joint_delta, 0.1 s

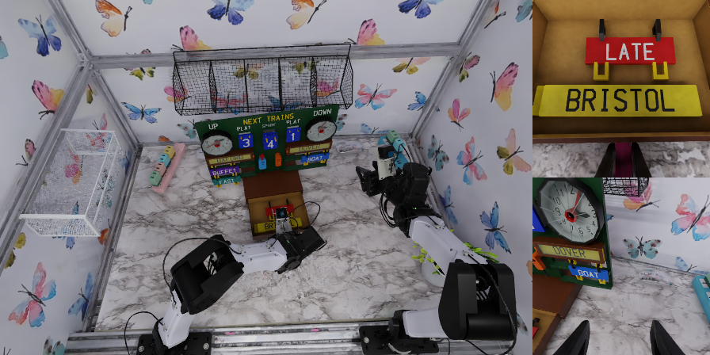R joints -3 83 48 14 -20 -7, 438 -269 213, 89 30 -34, 31 -95 -2, 55. L joints -59 118 71 -22 -36 -60, 304 -11 29, 66 6 -75, 11 -99 2, 12. Camera -89 36 945, 57 0 -82, -3 -100 -2

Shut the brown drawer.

R500500500500500500501 L490463448509512516488
